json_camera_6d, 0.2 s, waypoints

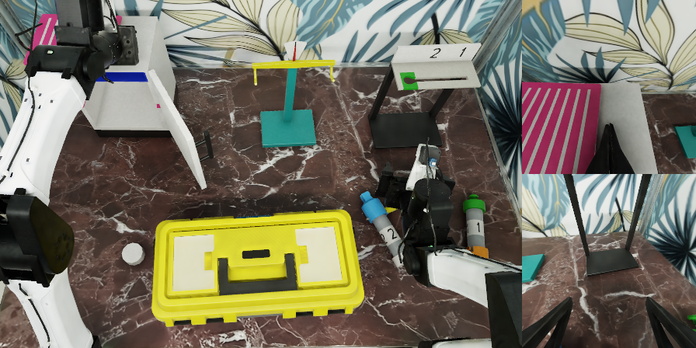R 316 -6 849, 18 -64 75, 98 15 -11, 95. L -274 -264 787, -1 -46 89, 100 0 1, 0. Camera 843, 0 -45 -89
{"right": {"position": [0.316, -0.006, 0.849], "rotation": [0.043, -0.755, -0.654, 0.982, 0.153, -0.112], "gripper": 0.095}, "left": {"position": [-0.274, -0.264, 0.787], "rotation": [0.002, -0.890, -0.456, 1.000, -0.001, 0.006], "gripper": 0.000}}

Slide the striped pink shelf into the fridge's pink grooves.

{"right": {"position": [0.316, -0.007, 0.848], "rotation": [0.043, -0.755, -0.654, 0.982, 0.153, -0.112], "gripper": 0.095}, "left": {"position": [-0.273, -0.277, 0.770], "rotation": [-0.003, -0.855, -0.518, 1.000, -0.001, -0.006], "gripper": 0.000}}
